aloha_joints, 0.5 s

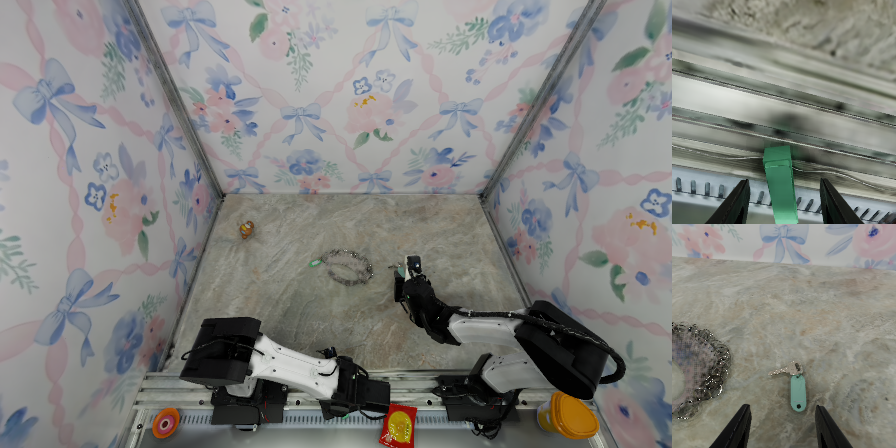R joints 45 81 22 28 36 19, 307 -141 93, 90 7 -42, 9 -100 1, 45. L joints -98 90 49 -48 -1 -113, -30 62 26, -1 -1 -100, 27 -96 1, 47. Camera -123 75 886, 63 0 -78, 0 -100 0
[-1.711, 1.574, 0.849, -0.831, -0.011, -1.970, 0.52, 0.784, 1.409, 0.375, 0.496, 0.623, 0.328, 0.49]

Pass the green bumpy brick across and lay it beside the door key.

[-1.710, 1.595, 0.829, -0.807, -0.013, -1.967, 0.52, 0.784, 1.409, 0.375, 0.496, 0.623, 0.328, 0.49]
